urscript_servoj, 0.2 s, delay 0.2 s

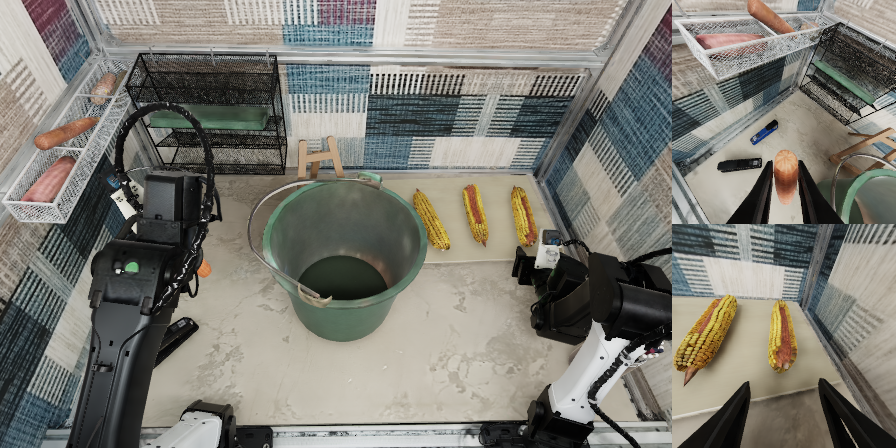R joints -17 108 25 67 -6 -10, 409 -416 59, 94 -19 -29, -16 -98 14, 72. L joints -9 60 87 -68 -35 -40, 258 362 373, 70 47 -54, 65 -74 19, 24. Camera -147 94 885, 62 -2 -79, -2 -100 1
servoj([-0.3003, 1.8914, 0.4381, 1.1767, -0.1030, -0.1785]) # right
rq_move(57) # right
servoj([-0.1523, 1.0513, 1.5239, -1.1788, -0.6087, -0.6953]) # left
rq_move(188) # left

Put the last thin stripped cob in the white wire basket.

rq_move(58) # right
servoj([0.0909, 1.1168, 1.5851, -0.8067, -0.6056, -0.9228]) # left
rq_move(255) # left
